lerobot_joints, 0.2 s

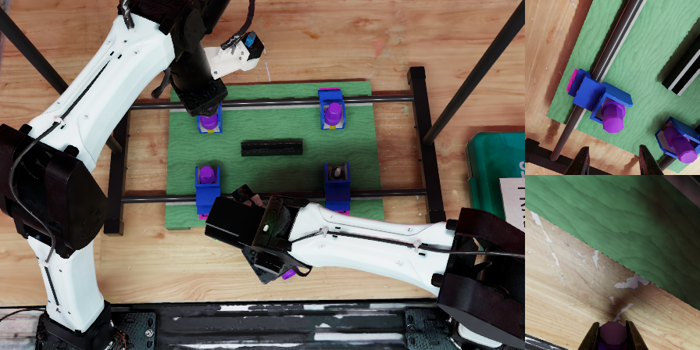R joints 70 105 68 -52 2 35, 125 -1 30, 4 0 -100, 55 -84 2, 22. L joints -27 119 110 -78 1 34, 367 119 132, 4 -4 -100, -87 -50 -2, 37. Camera -7 3 846, 32 3 -95, -1 -100 -3
{"right_j1.pos": 69.8, "right_j2.pos": 104.9, "right_j3.pos": 68.2, "right_j4.pos": -52.0, "right_j5.pos": 2.0, "right_j6.pos": 35.5, "right_grip.pos": 23, "left_j1.pos": -27.3, "left_j2.pos": 118.8, "left_j3.pos": 110.4, "left_j4.pos": -78.3, "left_j5.pos": 0.7, "left_j6.pos": 33.7, "left_grip.pos": 39}

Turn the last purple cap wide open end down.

{"right_j1.pos": 76.1, "right_j2.pos": 97.0, "right_j3.pos": 61.9, "right_j4.pos": -42.5, "right_j5.pos": 18.7, "right_j6.pos": 38.3, "right_grip.pos": 10, "left_j1.pos": -27.3, "left_j2.pos": 118.8, "left_j3.pos": 110.4, "left_j4.pos": -78.3, "left_j5.pos": 0.7, "left_j6.pos": 33.7, "left_grip.pos": 40}
